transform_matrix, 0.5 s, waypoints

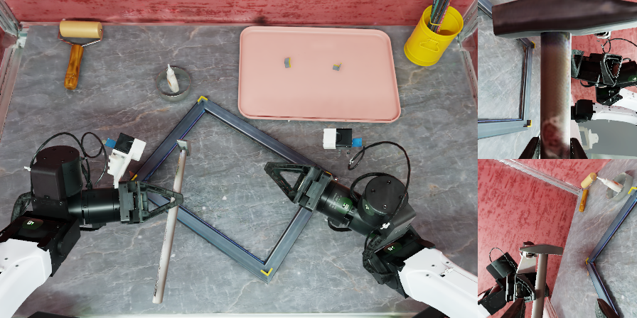R 273 -60 194, 52 84 -11, 26 -28 -92, 52. L 230 114 173, 18 -95 -24, -24 -28 93, 22. Camera 15 13 836, 40 -1 -92, 0 -100 1
right matrix: 0.810 0.260 0.525 0.273 -0.457 -0.281 0.844 -0.060 0.367 -0.924 -0.109 0.194; gripper: 0.052
left matrix: 0.955 -0.237 0.178 0.230 0.109 -0.278 -0.954 0.114 0.275 0.931 -0.239 0.173; gripper: 0.022

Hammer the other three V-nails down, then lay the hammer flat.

right matrix: 0.810 0.261 0.525 0.293 -0.456 -0.282 0.844 -0.028 0.368 -0.923 -0.110 0.191; gripper: 0.046
left matrix: 0.923 -0.313 0.222 0.276 0.154 -0.229 -0.961 0.032 0.351 0.922 -0.163 0.170; gripper: 0.000
